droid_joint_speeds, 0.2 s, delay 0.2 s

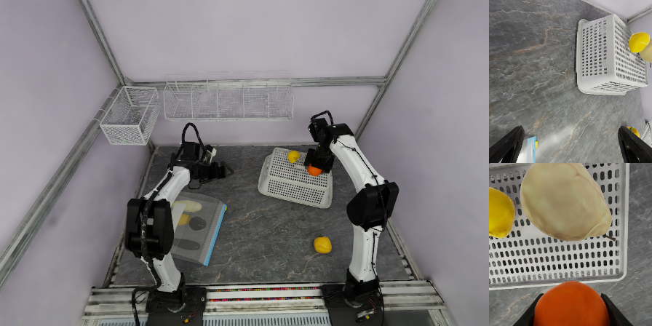R joints 11 121 125 -84 5 35, 433 -230 186, 19 -5 -98, -40 -92 -3, 56. L joints -6 102 78 -31 35 -14, 429 156 163, 39 -63 -67, -21 -77 60, 95. Camera -116 78 886, 64 -2 -77, -2 -100 0

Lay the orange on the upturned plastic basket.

[-0.05, 0.14, 0.08, -0.01, -0.04, -0.03, 0.46, 0.00, 0.00, 0.00, 0.00, 0.00, 0.00, 0.00]
